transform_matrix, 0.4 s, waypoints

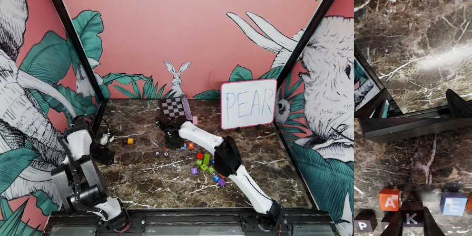R 362 89 27, 17 5 -98, 4 -100 -5, 28. L 248 424 100, 8 -3 -100, -34 -94 0, 92. Camera -123 87 863, 64 -2 -77, -1 -100 2
right matrix: 0.984 0.044 0.171 0.362 0.035 -0.998 0.054 0.089 0.173 -0.047 -0.984 0.027; gripper: 0.028
left matrix: 0.937 -0.342 0.076 0.248 -0.341 -0.940 -0.028 0.424 0.081 0.001 -0.997 0.100; gripper: 0.092

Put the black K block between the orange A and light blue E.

right matrix: 0.982 0.005 0.187 0.370 0.001 -1.000 0.022 0.079 0.187 -0.021 -0.982 0.023; gripper: 0.018
left matrix: 0.937 -0.342 0.075 0.248 -0.341 -0.940 -0.029 0.423 0.080 0.002 -0.997 0.100; gripper: 0.093
